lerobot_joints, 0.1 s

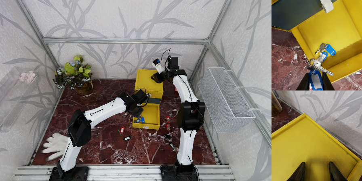R joints 4 122 118 -42 -28 -26, 561 -196 233, 58 50 -64, 65 -76 0, 45. L joints -51 124 111 -58 -9 -15, 334 -62 125, 32 -15 -94, -56 -83 -6, 24. Camera -108 -49 898, 63 -1 -78, 0 -100 1
{"right_j1.pos": 3.8, "right_j2.pos": 122.4, "right_j3.pos": 117.7, "right_j4.pos": -42.1, "right_j5.pos": -28.5, "right_j6.pos": -26.1, "right_grip.pos": 49, "left_j1.pos": -50.6, "left_j2.pos": 123.8, "left_j3.pos": 110.6, "left_j4.pos": -58.2, "left_j5.pos": -9.3, "left_j6.pos": -15.3, "left_grip.pos": 26}

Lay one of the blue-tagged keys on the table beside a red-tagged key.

{"right_j1.pos": 3.8, "right_j2.pos": 123.0, "right_j3.pos": 117.5, "right_j4.pos": -43.4, "right_j5.pos": -27.2, "right_j6.pos": -26.0, "right_grip.pos": 50, "left_j1.pos": -47.0, "left_j2.pos": 116.9, "left_j3.pos": 100.1, "left_j4.pos": -56.3, "left_j5.pos": -7.2, "left_j6.pos": -17.4, "left_grip.pos": 21}
